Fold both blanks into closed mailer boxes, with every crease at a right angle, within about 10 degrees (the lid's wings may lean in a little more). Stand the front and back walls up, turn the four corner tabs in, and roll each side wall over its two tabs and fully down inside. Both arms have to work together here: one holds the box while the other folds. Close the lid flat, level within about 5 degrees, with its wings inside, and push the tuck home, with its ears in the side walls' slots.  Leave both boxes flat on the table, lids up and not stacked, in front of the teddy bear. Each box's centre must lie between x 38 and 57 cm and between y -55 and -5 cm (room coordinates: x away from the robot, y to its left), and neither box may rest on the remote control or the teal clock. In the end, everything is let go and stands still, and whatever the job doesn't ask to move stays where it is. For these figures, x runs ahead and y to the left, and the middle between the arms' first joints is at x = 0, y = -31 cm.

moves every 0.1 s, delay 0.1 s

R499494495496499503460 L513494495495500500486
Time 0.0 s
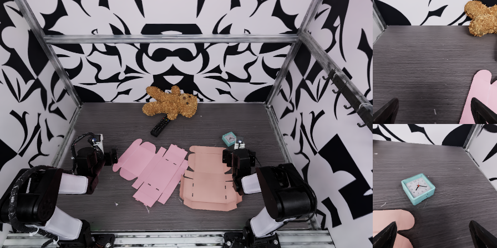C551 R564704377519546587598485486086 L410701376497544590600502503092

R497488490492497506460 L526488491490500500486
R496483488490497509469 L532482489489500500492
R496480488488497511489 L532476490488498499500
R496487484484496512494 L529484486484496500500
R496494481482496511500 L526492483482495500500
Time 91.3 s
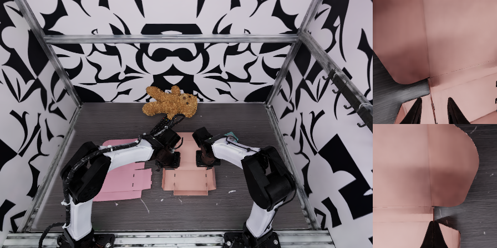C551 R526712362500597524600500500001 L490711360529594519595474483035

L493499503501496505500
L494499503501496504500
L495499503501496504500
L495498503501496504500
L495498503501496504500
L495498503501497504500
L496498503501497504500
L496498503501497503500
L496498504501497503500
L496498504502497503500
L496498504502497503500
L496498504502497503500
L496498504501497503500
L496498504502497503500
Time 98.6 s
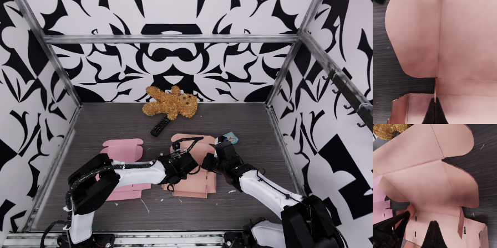C551 R521696359459571557585553496000 L492710357500581558600503496001

R485490517507503505500 L492499501502497499500
R487488517507502505500 L492498501502497499500
R487486517508502505500 L492498501502497499500
R487485517508502505500 L492498501502497499500
R487485516508502504500 L492498501502497499500
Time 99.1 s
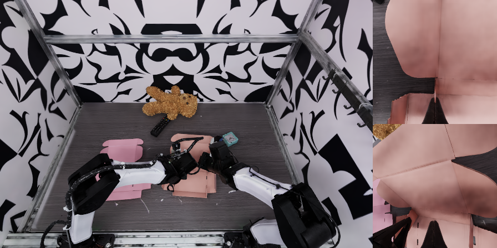C551 R517698361459570558584554495000 L492711357500581558600503496001

R488486515507502504500 L492498501502497499500
R491485513507501504500 L492498501502497499500
R493485511506501504500 L492498501502497499500
R494485510506501504500 L493496502502497500500
R495486509506501504500 L495496501
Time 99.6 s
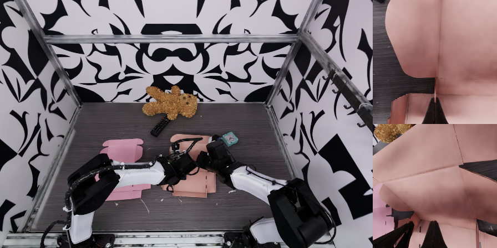C551 R516698363458569560584554496000 L490711356500581559600502497001

R495486509506501503500 L498496501
R495486509506501503500 L498497501
R495487508505501503500 L498497501
R495487508505501503500 L498497501
R495487508505501503500 L498497501
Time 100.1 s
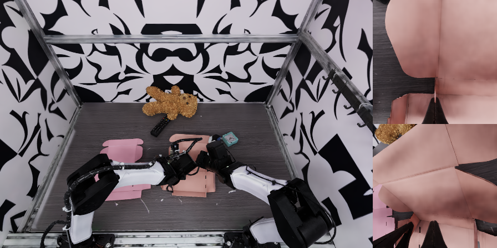C551 R516698363459568560584555496000 L490711357499580560600503498001

R495487508505501503500 L498497501
R495487508505501503500 L498497501
R495487508505500503500 L499497500
R495488507505500503500 L499497500
R496491505504500502500 L500498500
R497494503503500502500
R498495503
R498495502
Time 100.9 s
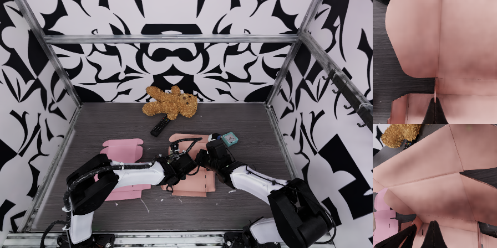C551 R515696365458566562583556497000 L490710357499580560600503498001

R499496502
R499496502
R499496502
R499496502
R499496502
R499496502
R499497501
R499497501
hold
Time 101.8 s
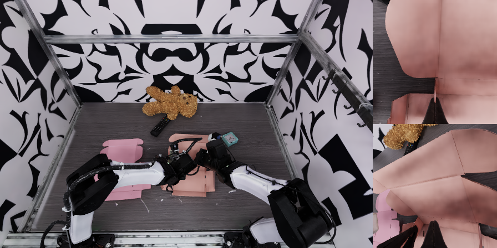C551 R515695365457565563582557498000 L490710356499580560600503499001

hold
hold
R500503514500501500500
R500508529500502500500
R500508528
R502512527
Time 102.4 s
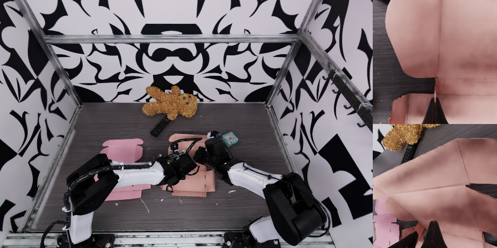C551 R514697371459566563582556495000 L490710356498580559600503499001

R502513524
R501520525
R502525523
R501526517
R500525514
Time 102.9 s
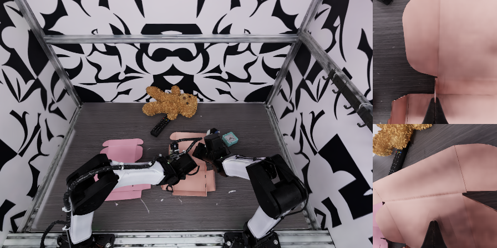C551 R515707378460566563582556493000 L490710356499580560600503499001

R500522510503499501500
R500521507503499501500
R502514504
R503510500
R504507497
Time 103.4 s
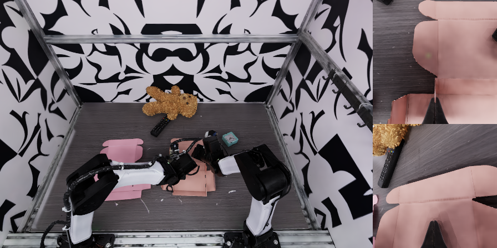C551 R513712382458563565582558496000 L490710357499580560600503499001

R505508495
R505495489
R505482483497499498500
R505468478497499498500
R505460476497499498500
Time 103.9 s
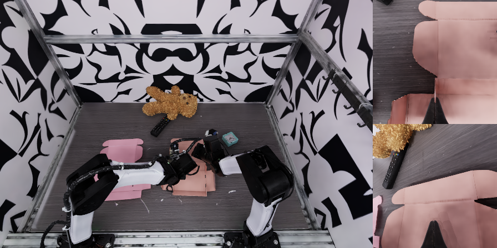C551 R513702381457560567581559498000 L490710357499580560600503499001

R516474469494499496540
R525491463490498494540
R531502463489498493540
R536508460488497492516
R538509458487496492509
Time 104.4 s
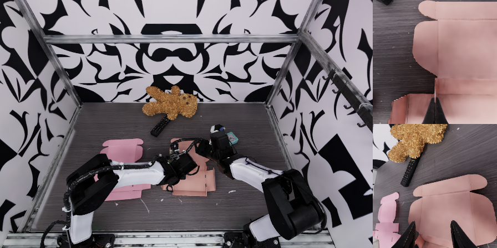C551 R520692374459562566582557497054 L490710357499580560600503499001

R533507459488495492500
R532505458488494492500
R532507455487493492500
R531509456487493493500
R527519454486493493500
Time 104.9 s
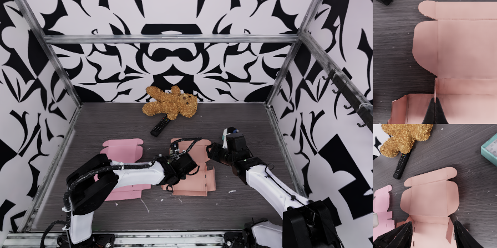C551 R533686364462568562586551496055 L490710357499580560600503499001

R521529453486493494500
R516534456486493494500
R512535460487494495500
R508530468490494496500
R506528472491495497500
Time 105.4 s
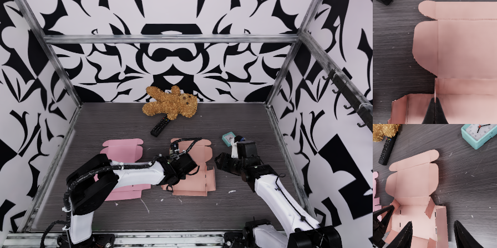C551 R540692353464576554589545495055 L490710357499580560600503499001

R505525475492496498500
R504521478493497499500
R504519480494497499500
R504518481494497499500
R504518481494497499500
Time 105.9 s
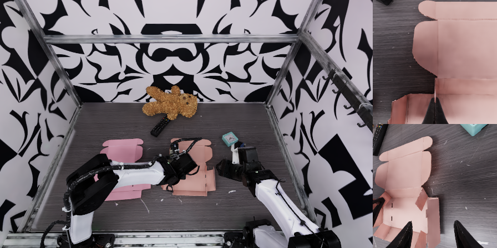C551 R541697349465578552590543496055 L490710357499580560600503499001

R503518481494498499500
R503517482494498500500
R502515484494498500500
R502513486494498500500
R501512486494498500500
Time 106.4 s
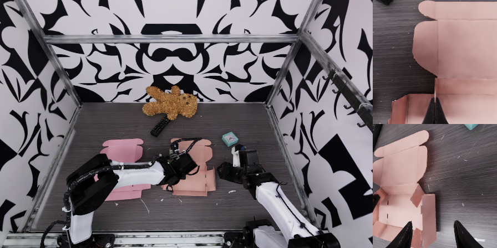C551 R542699348465579551591542496055 L490710357499580560600503499001

R501512486494498500500
R501512486494498500500
R501512487494498500500
R501512487494499500500
R501512487494499500500
R501512487494499500500
R501512487494499500500
R501512487494499500500
R501512487494499500500
R501510488495499501500
R500507491496499501500
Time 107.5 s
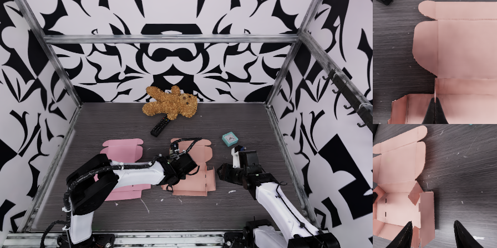C551 R542701345465581548591542496055 L490710357499580560600503499001

R500503495
R499501498
hold
hold
R492500500500499494491
R485499501499498487491
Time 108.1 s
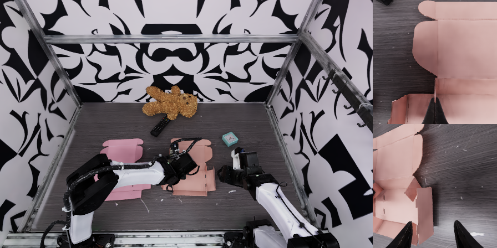C551 R541702344466582546592540497049 L490710357499580560600503499001

R479498503499498481495
R481494509500502478500
R493498512502506484494
R503506510503507490494
R510512508503508494500
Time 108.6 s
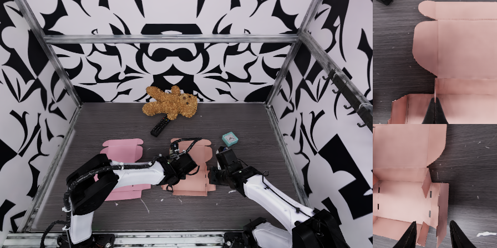C551 R533703344478588542597523502041 L490710357499580560600503499001

R507515507503506497500
R504517506502504498500
R502515507503503499500
R500510508504503500500
R500504508504503500500
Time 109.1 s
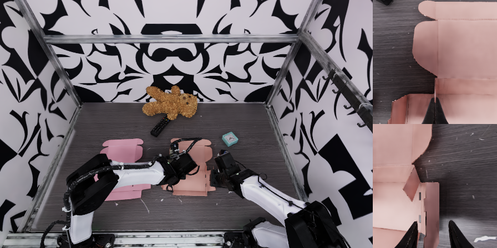C551 R534710343481589542598521500041 L490710357499580560600503499001

R500500508504503500500
R503501507503503499468
R505504506502502499468
R507505504502502499484
R508506504
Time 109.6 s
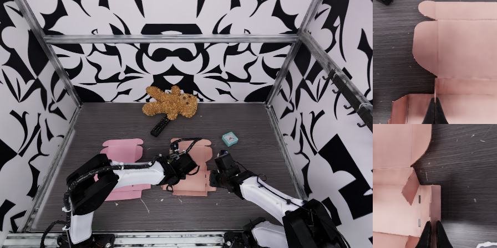C551 R535711344481588544598521499008 L490710357499580560600503499001

R507506504
R506505504
R503503504502501499491
R502501504502500499491
R500500504
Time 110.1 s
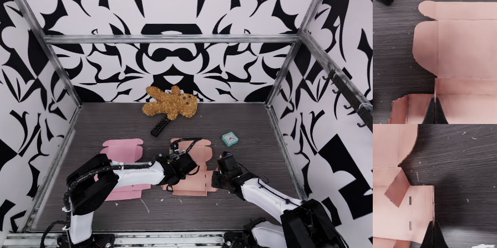C551 R537712344483588544598521498002 L490710357499580560600503499001

R500500504
R500500504
R500500504
R500500504
R500500504
R500500504
R500499504
R499499503
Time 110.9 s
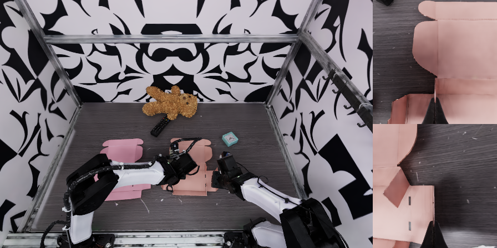C551 R537713344483588544598520498001 L490710357498580560600503499001

R499498503
R499498503
R499498503
R499498503
R499498503
R499498503
R499498503
R499498502
R499498502
R499498502
hold
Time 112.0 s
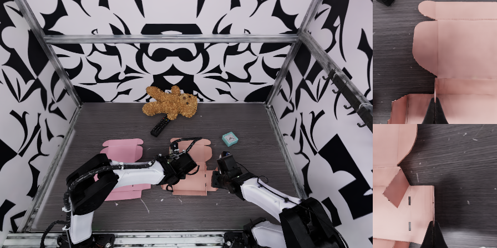C551 R537713345483588545598520499001 L490710357498580560600503499001

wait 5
L500500499500500500514
L500500499500500500514
L499500499500500500511
hold
R501501498
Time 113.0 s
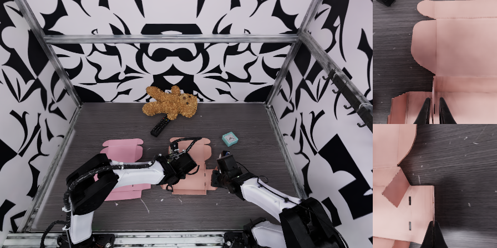C551 R537712346482587546598521499001 L490710357499580560600502499014

R501501498
R501501498 L499501499491500500500
R501501498 L499501499483500500500
R501501498 L499501499476500501500
R501501498 L495507498472500503500
R501501498 L490519491467501506500
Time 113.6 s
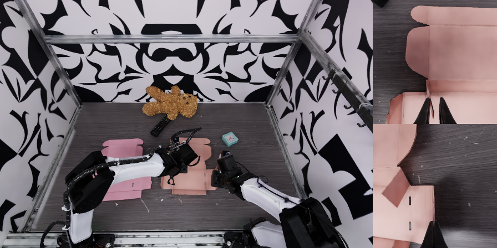C551 R537712346482587546598521499001 L493703361505586550600494500014

R501501498 L487529483464503509500
R501501498 L486530480463504510500
R501501498 L487525479463504509500
R501501498 L487521480463504508500
R501501498 L486520479463503508500
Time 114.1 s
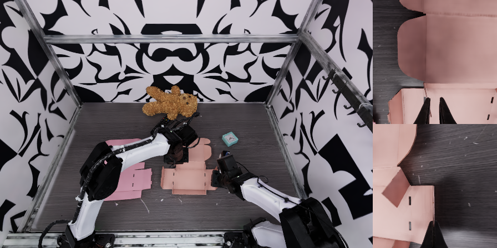C551 R537712345482587546598521499001 L494705362504598518600495501014

L485520477470503508500
L484520475477503508500
L485519474484503508487
L488516481488502506487
L491516486491502505500
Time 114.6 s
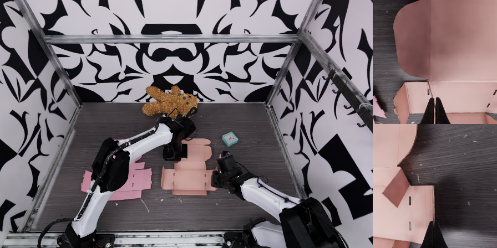C551 R537713345482587546598521499001 L492705361503600500600497500000

L492516488492501505500
L492516488493501506500
L492516489493501506500
L491516490493501506500
L492516489493501506500
L492516487500501505500
L492516486507501505500
L492515483513500505500
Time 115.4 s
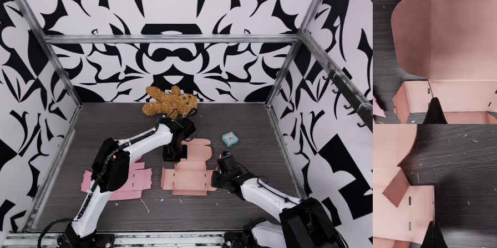C551 R537713345482587545598520499001 L491708359501600500600499499000

L496506487518500503500
L498504492521499502500
L498506496523498501500
L497508498523497501500
L497508498524497502500
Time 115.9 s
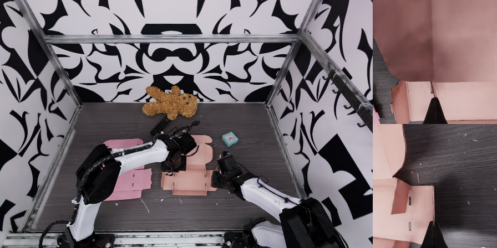C551 R537713345482587545598520499001 L490709352501596527600500496000

L497508500524497501500
L497507500525497501500
L496507501525496501500
L496506502526496501500
L496506503526496500500
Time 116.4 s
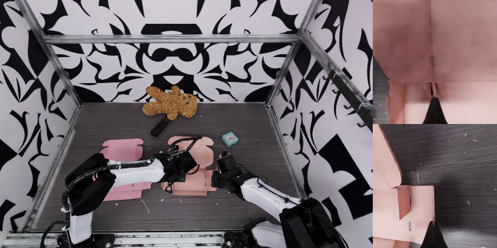C551 R537713345482587545598520499001 L491711350501584554600501496000

L495507502526496500500
L495507502518497501500
L494507502511497502500
L493507502505497502500
L492508502503497503500
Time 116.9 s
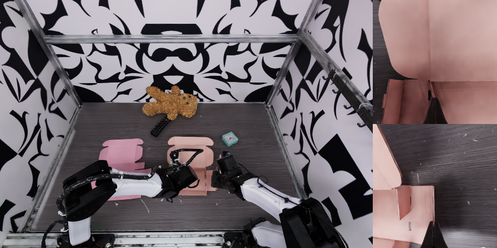C551 R537713345482587545598520499001 L492711350503574567600498497000

L491509500502498504500
L491510500502498505500
L490510499501498505500
L490510499501498505500
L490510499501498505500
L490511499501498505500
L490511499501498505500
L490511499501498505500
L490510499501498505500
L490510499501498505500
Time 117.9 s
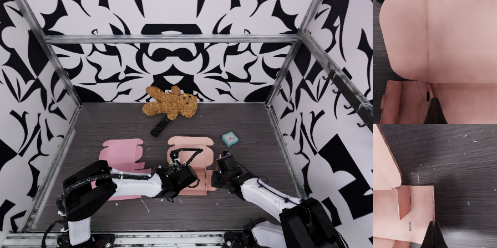C551 R537713345482587546598520499001 L492710351503573568600498498000

L491510499501498505500
L492510499501499504500
L492510498500499504500
L492511498500499504500
L493509499500499504500
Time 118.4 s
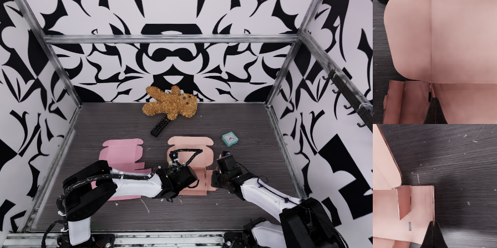C551 R537713345482587546598520499001 L491710351502573569600498498000

L493509498500499504500
L493509498500499504500
L493509498500499504500
L493509499500499504500
L493509498500499504500
L494509499500499504500
L494509498500499504500
L494509499499499504500
L494509499498499504500
L493508499497500504500
L493508499496500504500
L494508499496500504526
L496507498496500503526
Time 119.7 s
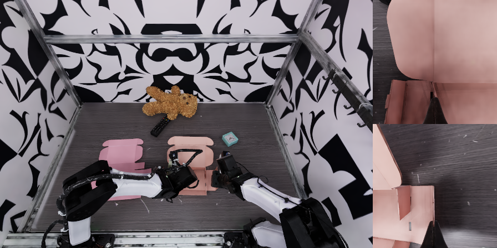C551 R537713345482587546598520499001 L490711351501573569600500499008

L497507499497500503518
L498507498496500502500
L498507498496500502500
L498507498496500502500
L498507498496501502500
L498507498497501502500
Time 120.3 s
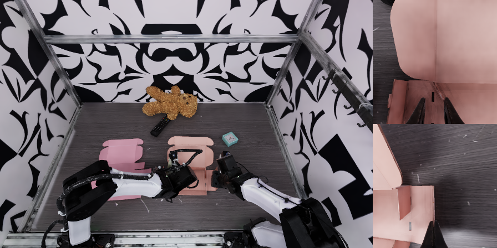C551 R537713345482587546598520499001 L490711351500573568600500499026

L498496488497501502500
L498484477497501502500
L497474468497500502500
L499463464
L499468477
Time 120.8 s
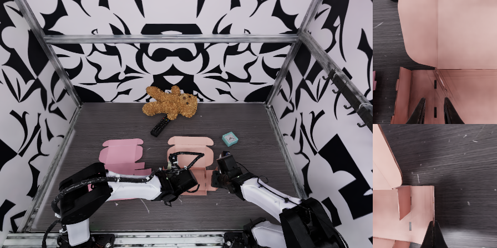C551 R537713345482587546598520499001 L491705342501575566600501497026

L496479490
L488472493499495499474
L484458491496493496474
L491456480495492492491
L500464469494491489500
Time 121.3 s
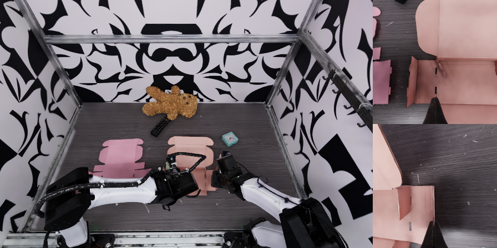C551 R537713345482587546598520499001 L489692337502576565600495503000

L506491458492492492500
L509511453491493495500
L508516459491492495500
L513523466492491495500
L516527472492491494500
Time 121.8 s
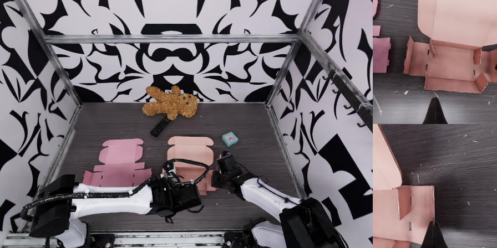C551 R537713345482587546598520499001 L493693323506580559599486509000

L517527476493492495500
L516525483494493495500
L516520489495494494500
L516517493495496495500
L514515494496497496500
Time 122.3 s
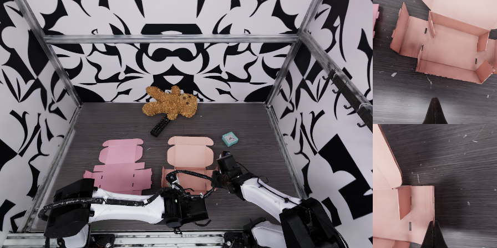C551 R537713345482587546598520499001 L499702317506583555596481519000

L513514494496498497500
L511513495497498498500
L510512494497499498500
L509512494497499499500
L509512494
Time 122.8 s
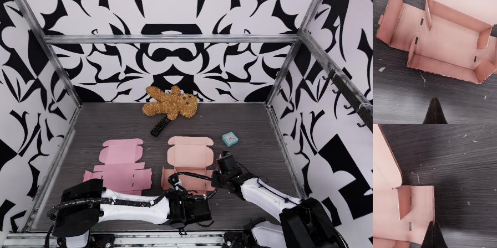C551 R537713345482587546598520499001 L502705317507584554595478522000

L507511495498500499500
L505509495
L503506496
L501507496
L499507496498501502500
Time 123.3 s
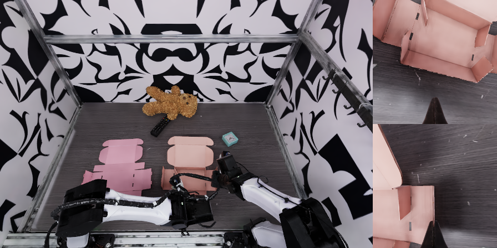C551 R537713345482587546598520499001 L504706317509584553594475522000

L499507496498501502500
L499507496498501503500
L499507496498501503500
L499507496498501503500
L499507496498501503500
L499507496498501503500
L499507496498501503500
L499507496499501503500
L499506497
L500502498
